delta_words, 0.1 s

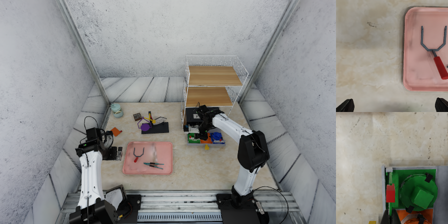R 176 787 472, -28 96 3, 6 -2 100, 2. L -310 734 331, 0 95 32, 100 0 2, 93. Camera 890, 0 75 66, 100 0 0

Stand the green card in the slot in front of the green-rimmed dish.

R down 9 tipnear 1 close 2 L right 0
